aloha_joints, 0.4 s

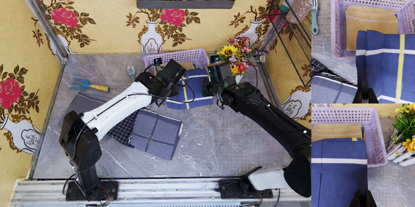R joints 26 84 67 -30 17 12, 384 -180 199, 72 -1 -69, 6 -100 7, 9. L joints -46 106 96 -48 -18 -50, 363 4 197, 58 -15 -80, 8 -97 24, 9. Camera -86 44 839, 51 0 -86, -1 -100 -1
[-0.798, 1.848, 1.678, -0.838, -0.312, -0.869, 0.10, 0.455, 1.468, 1.176, -0.530, 0.305, 0.216, 0.10]

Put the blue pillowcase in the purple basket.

[-0.716, 1.958, 1.799, -0.741, -0.299, -0.807, 0.00, 0.401, 1.634, 1.315, -0.425, 0.286, 0.111, 0.00]
